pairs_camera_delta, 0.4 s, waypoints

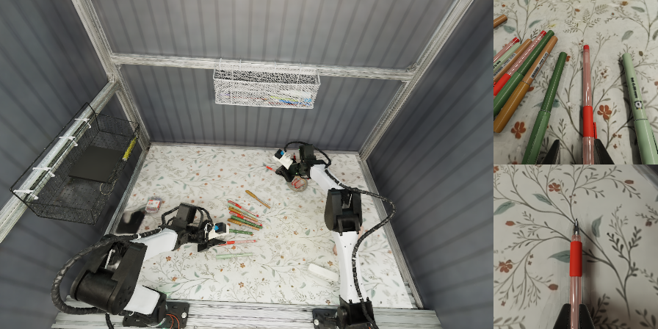R 154 35 1078, -64 11 76, 54 -64 54, 8. L -94 284 848, 77 30 57, 9 83 -55, 29. Camera 871, 2 -63 -77

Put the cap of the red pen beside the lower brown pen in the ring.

R: position x=+0 y=+0 z=+2 rotation rx=+0.2 ry=+0.1 rz=+0.1 grip=-8 | L: position x=+0 y=+2 z=+1 rotation rx=-0.6 ry=-0.2 rz=+0.1 grip=+1
